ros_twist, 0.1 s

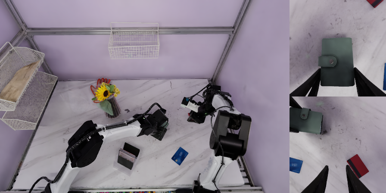R 377 -323 90, 21 42 -88, 89 -47 -1, 39. L 322 -131 51, 41 -26 -88, -56 -83 -1, 75. Camera -115 -65 882, 63 -1 -78, -2 -100 0

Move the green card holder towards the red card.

right_twist: {linear: {x: 0.000, y: 0.000, z: 0.000}, angular: {x: 0.00, y: 0.00, z: 0.00}}
right_gripper: {position: 0.038}
left_twist: {linear: {x: 0.031, y: -0.036, z: -0.067}, angular: {x: 0.02, y: 0.03, z: 0.08}}
left_gripper: {position: 0.072}
